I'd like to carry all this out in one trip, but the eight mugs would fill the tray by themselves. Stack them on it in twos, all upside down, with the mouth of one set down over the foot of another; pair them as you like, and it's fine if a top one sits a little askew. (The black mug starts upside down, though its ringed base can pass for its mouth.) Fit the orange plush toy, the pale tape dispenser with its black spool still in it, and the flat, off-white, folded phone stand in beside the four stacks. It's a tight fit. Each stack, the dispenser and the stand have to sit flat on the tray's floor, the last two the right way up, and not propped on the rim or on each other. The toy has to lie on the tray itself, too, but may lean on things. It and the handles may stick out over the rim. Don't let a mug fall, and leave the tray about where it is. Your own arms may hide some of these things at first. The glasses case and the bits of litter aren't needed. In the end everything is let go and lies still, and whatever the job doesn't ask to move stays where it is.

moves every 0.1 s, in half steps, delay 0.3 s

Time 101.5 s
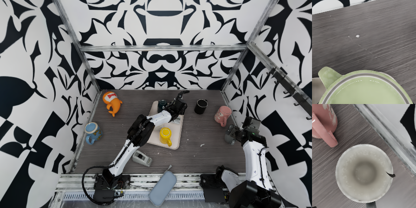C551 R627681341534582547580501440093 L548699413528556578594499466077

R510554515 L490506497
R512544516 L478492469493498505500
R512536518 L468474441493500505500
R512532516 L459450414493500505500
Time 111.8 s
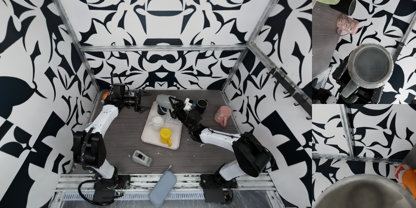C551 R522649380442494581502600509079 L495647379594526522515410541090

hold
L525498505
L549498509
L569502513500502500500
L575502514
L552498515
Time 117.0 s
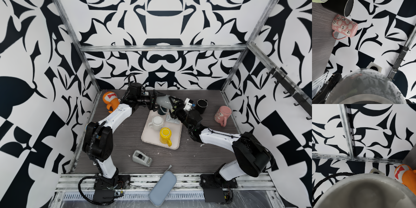C551 R522649380442493582502600509093 L516650384594526522515410542075

R502504502 L502494500
R502504502 L500494500
R502504502 L500494502
R502504502 L500494502
R502504502 L502494500
R502504502 L500494500
R502504502 L500494500
R502504502 L500494502
R502504502 L500494500
R500504500 L500494500
R500504500 L500494500
R500504500 L500496500
R500504502 L502494500
R500504500 L500496500
L500496500
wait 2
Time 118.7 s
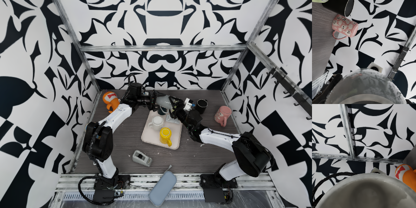C551 R522649380442493581502600510093 L516650384594526522515410542075

R525502481
R552504463
R577502440500498498500
R592492434503500496500
R590494433512492471500
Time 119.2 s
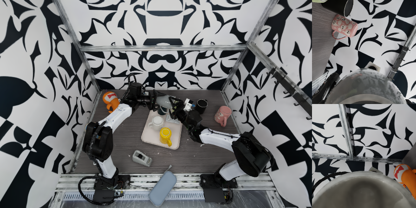C551 R523651379442494581502600509093 L516650384594526522515410542075

R584504435519486448500
R575516440526480425500 L508502497513506510490
R565530440526476411500 L515506492524512519490
R557544439525472403500 L522514487536518533490
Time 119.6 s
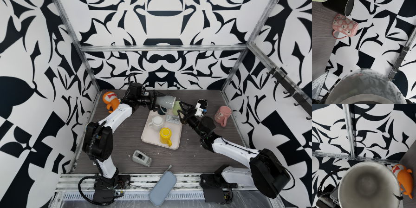C551 R539648370443492582507599514093 L516650384594526521516411542075

R555552437524470398500 L529532480540524546490
R553542435526468399500 L530552474543526554490
R554530431528466401500 L526564473542526560490
R554526429530466401500 L520570472542526562490
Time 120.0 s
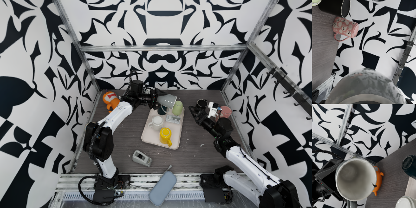C551 R554647363438502579543584531093 L518646384593530521524407528075

R557530425527466403500 L518566474544526564490
R550530428524466410500 L516564474546526565490
R544528429521468420500 L513562476546526565490
R527526437515470435500 L511560477546526565490
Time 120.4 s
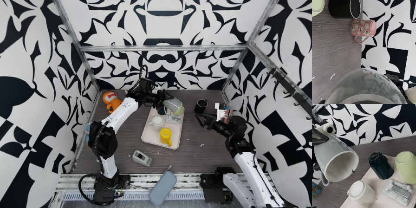C551 R566649356438521576574547547093 L525648380586547518548412501075

R518520444511474451500 L511558481548526565490
R502514456506478471500 L508556483548526565490
R494506467502484484500 L506554483548526565490
R487500474501488494500 L506552487550526565490
